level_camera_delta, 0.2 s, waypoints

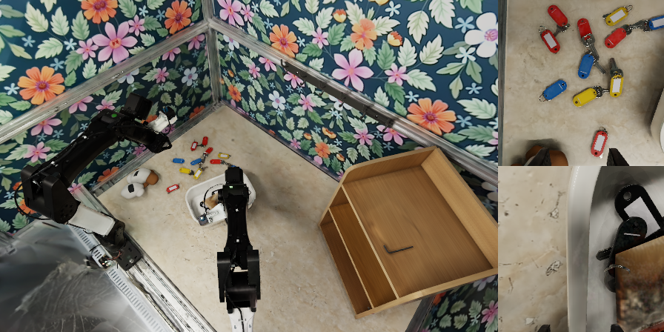R -70 960 436, -18 97 18, -42 -24 88, 40. L -292 797 629, 33 87 37, 74 0 -67, 35. Camera 1010, 0 83 56, 100 0 0

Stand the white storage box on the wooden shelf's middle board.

R501502499500501500501 L500500499500499499501
